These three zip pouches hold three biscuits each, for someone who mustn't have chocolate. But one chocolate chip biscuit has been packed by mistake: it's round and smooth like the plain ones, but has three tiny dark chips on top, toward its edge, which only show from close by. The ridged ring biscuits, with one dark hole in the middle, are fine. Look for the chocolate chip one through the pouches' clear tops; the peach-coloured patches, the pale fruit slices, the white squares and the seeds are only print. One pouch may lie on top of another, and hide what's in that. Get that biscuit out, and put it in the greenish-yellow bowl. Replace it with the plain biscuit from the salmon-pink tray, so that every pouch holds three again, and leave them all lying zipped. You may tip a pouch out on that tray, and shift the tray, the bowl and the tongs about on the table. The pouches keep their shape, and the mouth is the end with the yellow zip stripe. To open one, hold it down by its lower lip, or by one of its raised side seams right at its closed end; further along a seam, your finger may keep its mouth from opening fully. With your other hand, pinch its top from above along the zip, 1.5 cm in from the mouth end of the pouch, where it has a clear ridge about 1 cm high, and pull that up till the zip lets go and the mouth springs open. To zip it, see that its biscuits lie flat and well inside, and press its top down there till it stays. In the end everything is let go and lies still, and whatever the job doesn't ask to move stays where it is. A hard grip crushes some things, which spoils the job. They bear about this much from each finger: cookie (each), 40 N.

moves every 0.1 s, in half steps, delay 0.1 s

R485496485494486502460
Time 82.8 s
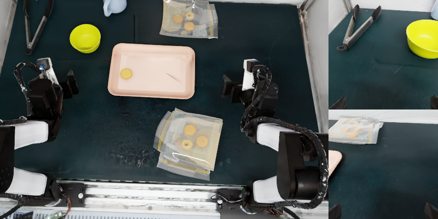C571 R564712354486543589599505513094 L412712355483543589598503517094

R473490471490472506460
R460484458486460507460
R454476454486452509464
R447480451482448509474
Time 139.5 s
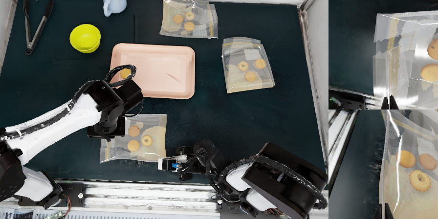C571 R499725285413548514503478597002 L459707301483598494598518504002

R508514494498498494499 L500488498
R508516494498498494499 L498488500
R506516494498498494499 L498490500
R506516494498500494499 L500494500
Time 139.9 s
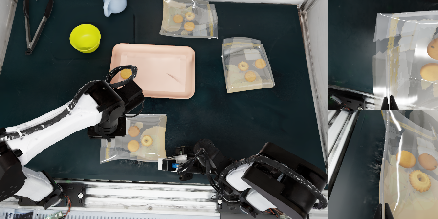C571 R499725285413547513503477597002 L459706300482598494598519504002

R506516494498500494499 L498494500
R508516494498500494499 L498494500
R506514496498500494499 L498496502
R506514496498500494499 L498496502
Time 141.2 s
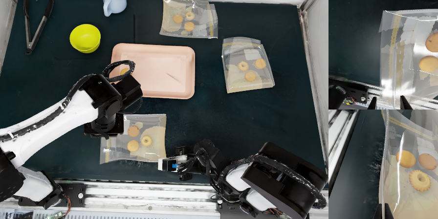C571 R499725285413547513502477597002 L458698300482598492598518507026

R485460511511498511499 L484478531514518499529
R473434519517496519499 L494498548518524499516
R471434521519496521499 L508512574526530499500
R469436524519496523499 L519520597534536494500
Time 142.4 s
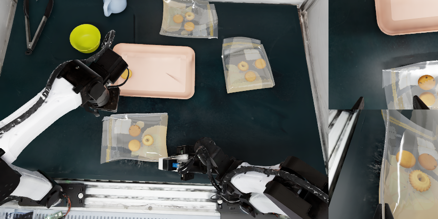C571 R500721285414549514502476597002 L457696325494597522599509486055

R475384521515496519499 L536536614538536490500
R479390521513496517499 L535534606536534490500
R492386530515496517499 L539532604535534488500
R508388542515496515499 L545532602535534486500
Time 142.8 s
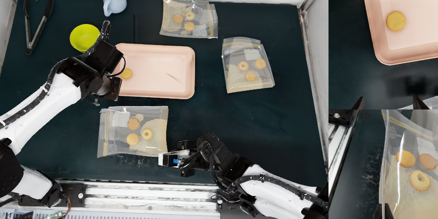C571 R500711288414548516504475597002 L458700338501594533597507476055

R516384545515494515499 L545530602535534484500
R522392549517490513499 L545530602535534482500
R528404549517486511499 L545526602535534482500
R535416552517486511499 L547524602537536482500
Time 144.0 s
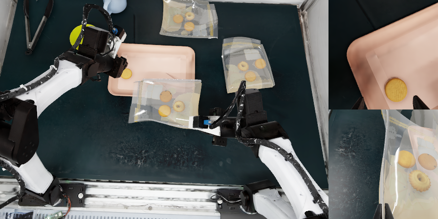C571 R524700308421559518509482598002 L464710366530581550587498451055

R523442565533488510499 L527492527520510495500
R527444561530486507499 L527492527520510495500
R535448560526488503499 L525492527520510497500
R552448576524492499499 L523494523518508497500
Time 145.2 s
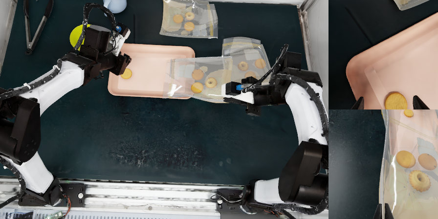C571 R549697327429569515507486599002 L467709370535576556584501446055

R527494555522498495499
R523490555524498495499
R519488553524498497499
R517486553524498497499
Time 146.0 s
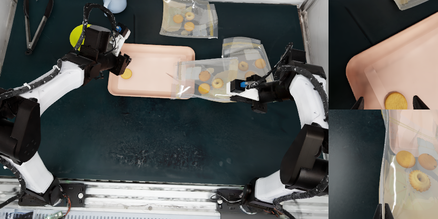C571 R555701329433573512506489599002 L467709370535576555584501446055

R508480550524498501499
R504478548524498501499
R504478546524498501499
R504478546524500501499
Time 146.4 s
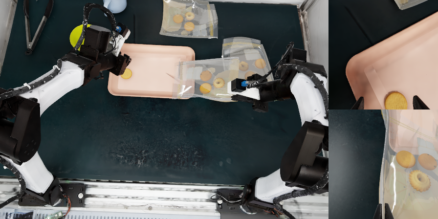C571 R556702330434574512506489599002 L467709370534576555584501446055

R502478546526500501499
R502480542524500501499
R500484534520500503499
R499486524514500503499
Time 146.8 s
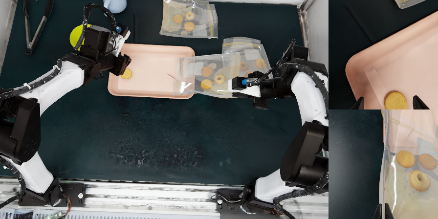C571 R557700333434574516505484599002 L467709370534576555584501446055

R497490516510500503499
R498494508506500502499
R498496502
hold
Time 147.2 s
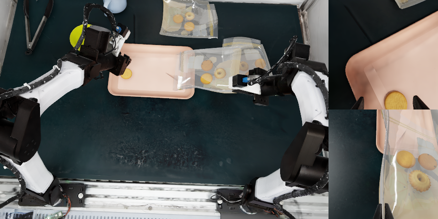C571 R556699336434572520506478597002 L467709370534576555584501446055

hold
R500500496
hold
R500500496
R500500496
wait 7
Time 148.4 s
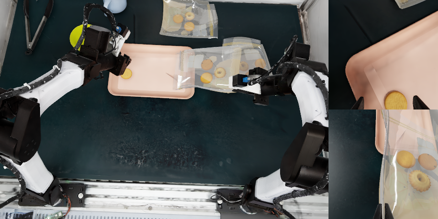C571 R556699336433572520506478597002 L467709370534576555584501446055

hold
R500502496
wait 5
R478518509500498494499
R455536518499496486499
R461534520499496486499
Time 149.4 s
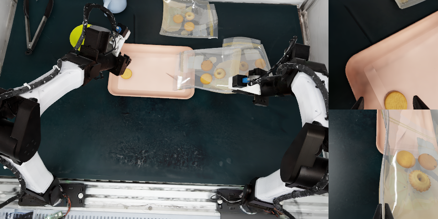C571 R555700335434572519505479598002 L467709370534576555584501446055

R471520527501494476499
R494508534502496468499
R500500538502494462499
R496498536502492462499
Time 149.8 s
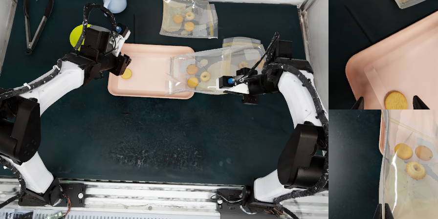C571 R550701337440579516498478598002 L467709370534576555584501446055

R495498528498494464499
R497500522496494464499
R495492520496494464499
R495486522498494464499
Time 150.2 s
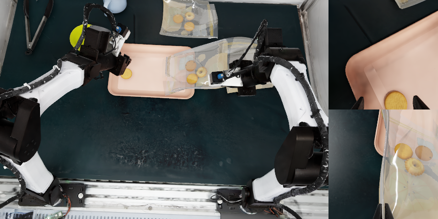C571 R548698341453587516489477597002 L467709370534576555584501446055

R493484520498494464499
R493486518498494464499
R497498514497498472499
R502508510495500480499
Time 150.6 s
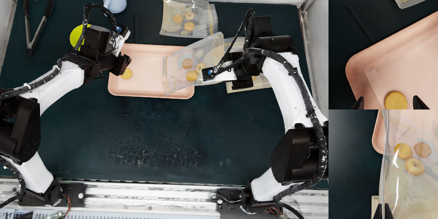C571 R545693343465592515481477595002 L467709370534576555584501446055

R508514510495504488499
R507514512498504490499
R513508517500502494499
R519506519500502494499
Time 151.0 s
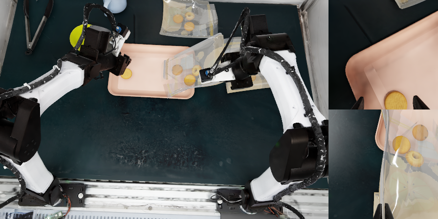C571 R546693342469594513480480596002 L467709370534576555584501446055

R523504519
R519502515
R521502513
R521502513
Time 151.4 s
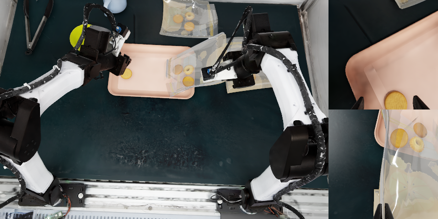C571 R548693343470595513481481596002 L467709370534576555584501446055

R523502513
R525500515
R519502513
R513504513
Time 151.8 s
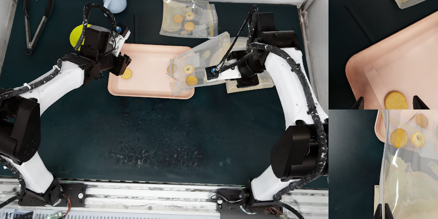C571 R551693343471595513481481596002 L467709370534576555584501446055

R507504512
R505504512
R505504512
R505504512
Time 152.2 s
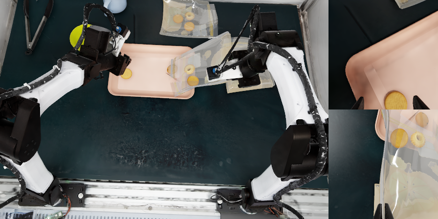C571 R552693343471595513480481596002 L467709370534576555584501446055

R504504510
R502502508
R502500506
R502500504
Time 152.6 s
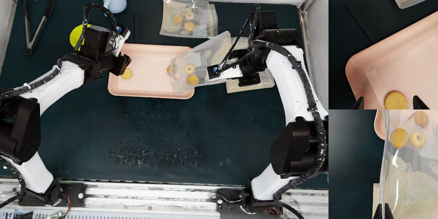C571 R552693344471595512480481596002 L467709370534576555584501446055

hold
hold
hold
hold
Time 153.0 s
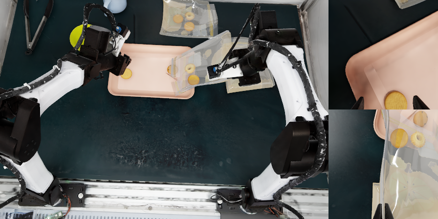C571 R552693345471595513480481596002 L467709370534576555584501446055

hold
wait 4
R498498496497500516499
R496494496494500534499
R492490494492500548499
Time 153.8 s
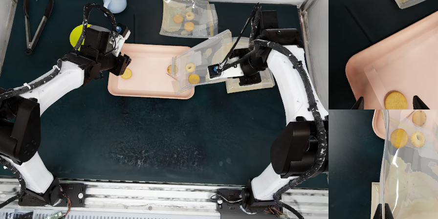C571 R553693345469594514481480596002 L467709370534576555584501446055

R482488493491496557499
R455486472493494560499 L509516476
R432486455493492562499 L516532453
R419486440493492562499 L516550451
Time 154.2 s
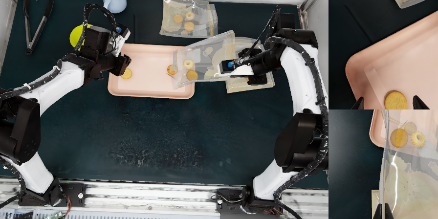C571 R552695343447584509487481597002 L468711367534577555584501446055

R417474438497494562499 L514554467
R419460444503496562499 L508532494506498496500
R419456446505496562499 L504516506506498496500
R438460465506496548499 L502512506
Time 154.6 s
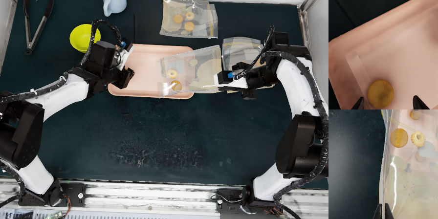C571 R543696334427568505491483598002 L470716362535576554583500445055

R442462469504498546499 L500512504
R446464471504498544499 L500516500
R446468463502498542499 L498518498
R454466470502496534499 L498518496
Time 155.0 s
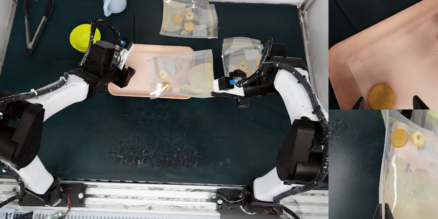C571 R538696330418557505494482598002 L471715363536575556584501445055

R459464476501498530499 L498518496
R463466478501498528499 L500516498
R463470474499498528499 L500514498
R465472476499498526499 L500508498
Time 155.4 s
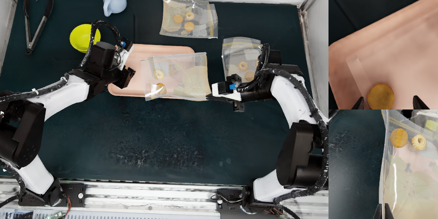C571 R534695327412548505495481598002 L470717362536575555584500445055

R467472478499498526499
R469472478499498524499
R469470476499498524499
R473470479499498520499
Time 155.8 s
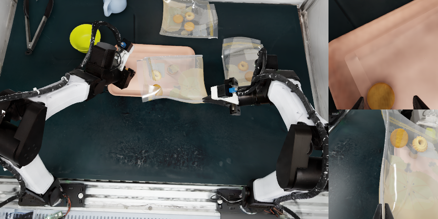C571 R531695325409542505496481598002 L470717362536576555584500445055

R477472483499498518499
R483472489499498514499
R483476487499498512499
R485476487499498512499
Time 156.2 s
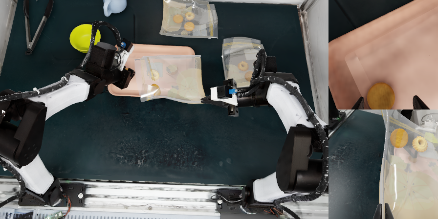C571 R530694325408539505497481598002 L470717362536576555584500445055

R485478487499498512499
R487480487498498510499
R492488490498498506499
R496494494
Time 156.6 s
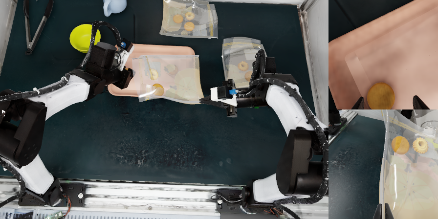C571 R528691324406535504497480598002 L470717362536576555584500445055

hold
hold
hold
hold
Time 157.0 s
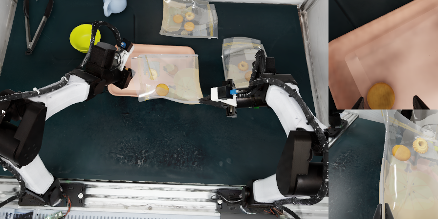C571 R528691323406534504497480598002 L470717362536576555584500445055

hold
hold
hold
hold
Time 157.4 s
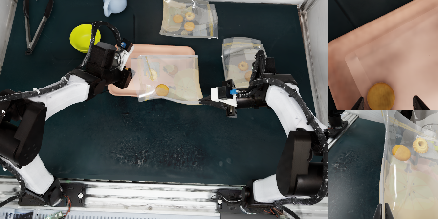C571 R528691323406534504497481598002 L470717362536576555584500445055

L498502500500516500500
L498504502500532500500
L498508502500548500500
L500508502500556500500
L510506500500564500500
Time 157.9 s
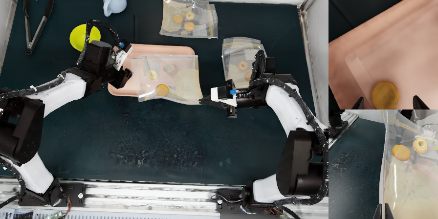C571 R528691323406534504497481598002 L468718363541576550578500437055

L514502497502566498500
L516502493502568496500
L511504489500568496500
L511506487500568496500
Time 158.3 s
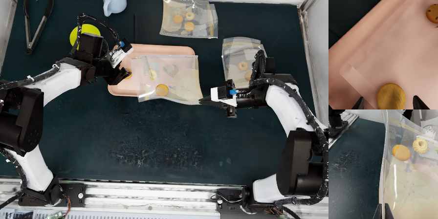C571 R528691323406534504497481598002 L468719365552576538558501419055

L509506486498568496500
L511518481498552496500
L509528478496536494500
L509532474496522494500
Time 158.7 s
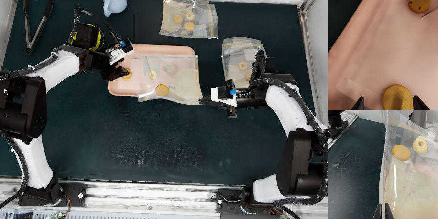C571 R528691323406534504497481598002 L468721366560576524536502407055

L509526482496516494500
L505522484498510494500
L503524484498508494500
L501524484498508494500
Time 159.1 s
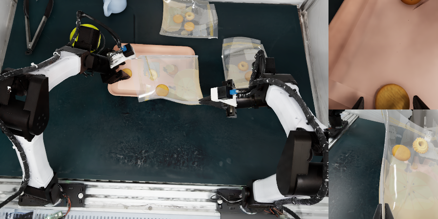C571 R528691323406534504497481598002 L468724364561577521531501405055

L501524484498506494500
L501524486498506492500
L501520488498506492500
L502514490498506494500
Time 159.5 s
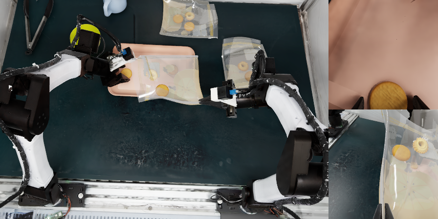C571 R528691323406534504497481598002 L468727363561577520530501405055

L502514490498506496500
L502514490498506496495
L502514490496506496495
L502514492496504496494
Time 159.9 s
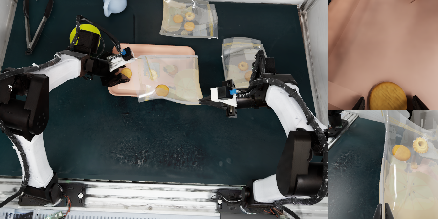C571 R528691323406534504497481598002 L468727363562576520530501405052

L500514494498504498494
L500514494498502498494
L500512492496502500494
L500514492496500502494
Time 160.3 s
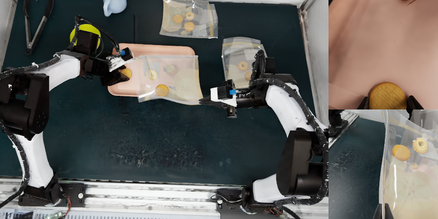C571 R528691323406534504497481598002 L468727363564574519528500404044

L500512494496500502494
L500514492496500502494
L498512494496500502495
L498512494496500502495
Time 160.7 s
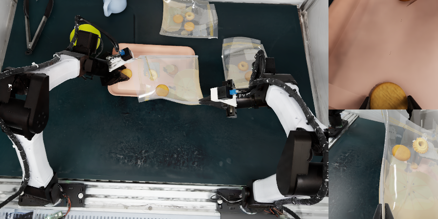C571 R528691323406534504497481598002 L468727363565574519528500404041

L498512494496500502507
L500512494
L500512492
L500512492
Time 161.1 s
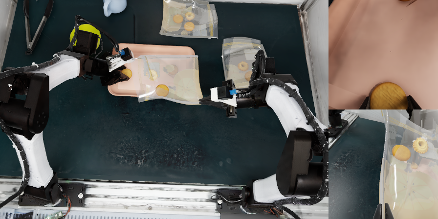C571 R528691323406534504497481598002 L468727363565574519528500404041

L498512494
L498512494
L500512492
L500512492
R504510492500504502499 L502484500500500500500
R509520482500506506499 L504454506504500498500
R513528473500508508499 L509426512508502494500
R511514483502508508499 L509422512508502494500
R515512487505512512499 L516398499508502494500
